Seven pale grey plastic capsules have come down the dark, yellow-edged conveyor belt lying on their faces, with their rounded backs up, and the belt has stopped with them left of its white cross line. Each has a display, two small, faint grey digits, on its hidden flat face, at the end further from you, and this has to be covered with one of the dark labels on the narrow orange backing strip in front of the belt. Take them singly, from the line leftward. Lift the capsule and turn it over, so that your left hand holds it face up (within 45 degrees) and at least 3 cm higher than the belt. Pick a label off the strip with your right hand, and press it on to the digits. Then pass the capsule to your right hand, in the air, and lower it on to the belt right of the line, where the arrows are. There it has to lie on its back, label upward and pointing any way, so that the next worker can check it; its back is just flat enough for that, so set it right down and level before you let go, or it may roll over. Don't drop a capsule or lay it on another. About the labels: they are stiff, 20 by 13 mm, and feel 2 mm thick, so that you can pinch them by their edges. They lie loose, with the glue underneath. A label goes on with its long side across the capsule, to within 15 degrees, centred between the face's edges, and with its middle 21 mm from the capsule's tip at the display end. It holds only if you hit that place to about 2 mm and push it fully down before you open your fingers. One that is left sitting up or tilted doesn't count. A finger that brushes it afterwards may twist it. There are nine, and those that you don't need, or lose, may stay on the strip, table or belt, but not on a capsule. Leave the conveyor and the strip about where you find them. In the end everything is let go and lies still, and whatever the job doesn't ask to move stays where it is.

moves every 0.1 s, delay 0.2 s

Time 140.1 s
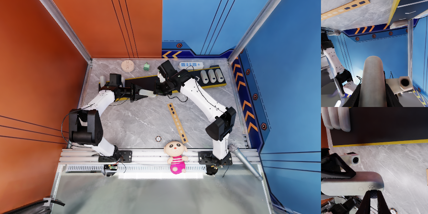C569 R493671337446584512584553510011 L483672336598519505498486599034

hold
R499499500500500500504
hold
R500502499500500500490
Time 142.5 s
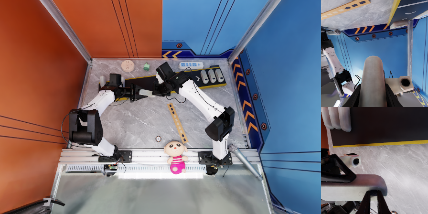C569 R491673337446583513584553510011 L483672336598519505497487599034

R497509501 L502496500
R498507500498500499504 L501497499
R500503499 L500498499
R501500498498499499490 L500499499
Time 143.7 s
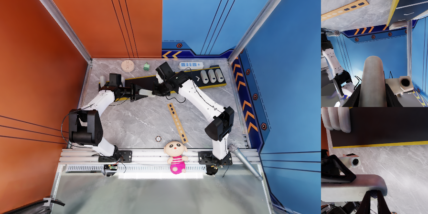C569 R491673337446583513584553510011 L483672337598520506497485599034

R500500498
R501500498499500499504
R501500499
R501500499499500500490
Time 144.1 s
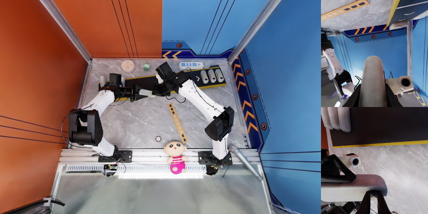C569 R491673337446583512584553510011 L483672336598519505497486599034

hold
R500501500500500500504
hold
R500501500500500500527
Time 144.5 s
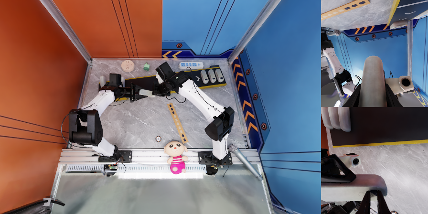C569 R491673337446583512584553510011 L483671336598519505498486599034

R500501500500500500527
R500501500500500500518
hold
hold
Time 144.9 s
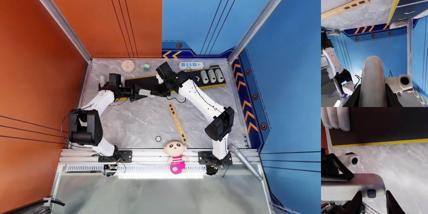C569 R491673336446584512584553510036 L482671336598518505497486599034

hold
R501498501
R502496500
R507489499
R511482497
R512479496502498500500
R511477495504496500500
R509477497513487502500
R507477498522478503500 L499502501
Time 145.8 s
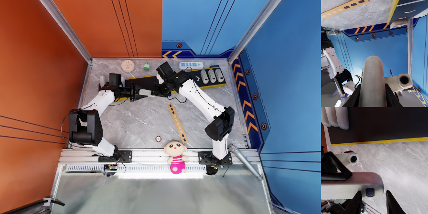C569 R492673336447584510585552511036 L483671336598518505498485599034

R505477499534466505515 L499503500
R501475503543457507515 L499504500
R496473507549451509509 L499505500
R492470510553448511500 L499505500
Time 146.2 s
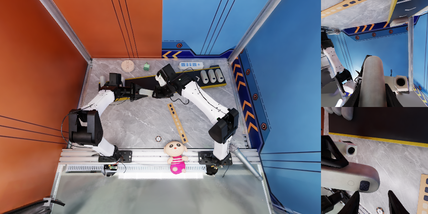C569 R495675333444583510577547543050 L483670336598517504498484599034

R489469510555446511500 L499505500
R488469507556445511500 L499505500
R488468505551449511500 L499505500
R490468503546454510500 L499504500
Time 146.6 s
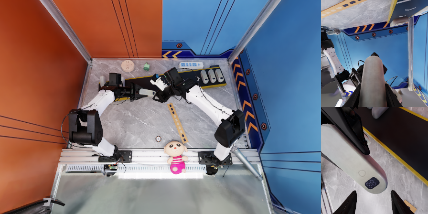C569 R494676335433573510539523589051 L483670336598517504498484599034

R492469502535467509500 L499504500
R495474501525477508500 L499504500
R496478500516487506500 L499504500
R498481500510492505500 L499504500
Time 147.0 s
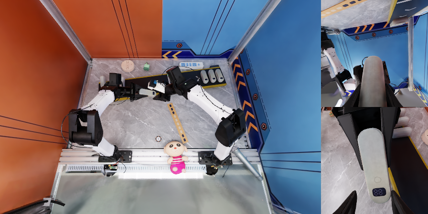C569 R492672336425566507503492600051 L483670337598517505498484599034

R499483500506496504500 L499503500
R500484501504498504500 L499502500
R500484501503499504500 L500502499
R500484501503499504500
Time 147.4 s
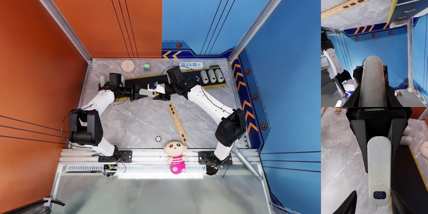C569 R491671336424564506496486599051 L483671337598518505498485599034

R501485501502500504500
R501486501502500503500
R501487501502500502500
R500489500
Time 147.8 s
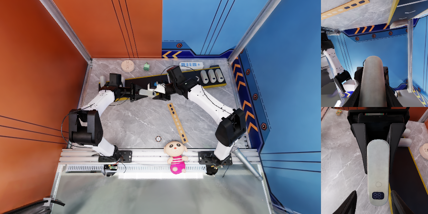C569 R491670337422562506496486599051 L483671336598519505498485599034

R500493500
R500496500
R500497501
R500498501
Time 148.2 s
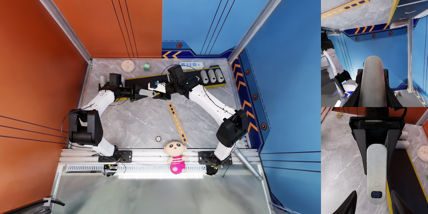C569 R491668336421562506496484599051 L483671336598519505498486599034

R500499500
R500502499
R501503499
R501503499
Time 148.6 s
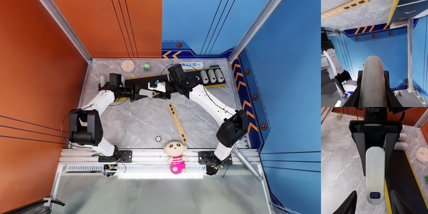C569 R491667337421561507496483599051 L483671336598518505498485599034

R501503499
R500503499
R500503499
R500503500
R499504501
R499505502
R494513504
R489520506
R485526507
R484532509
R486531506
R490526504
